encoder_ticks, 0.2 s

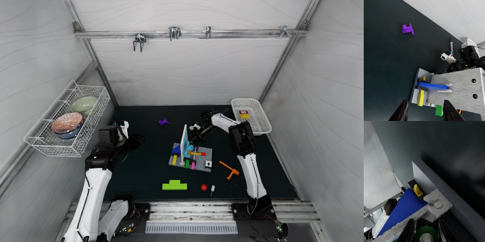R joints 23 139 109 -65 -58 14, 365 -4 67, -35 78 -53, -9 -59 -81, 26. L joints 2 49 52 -43 27 -28, 264 242 256, 72 -41 -57, 4 -79 62, 44. Camera -134 37 862, 65 1 -76, 0 -100 -1
2305,3629,3292,1312,1384,2209,26,2074,2605,2641,1557,2350,1726,44

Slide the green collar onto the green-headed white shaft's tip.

2307,3621,3280,1331,1386,2213,22,2074,2605,2641,1557,2350,1726,44
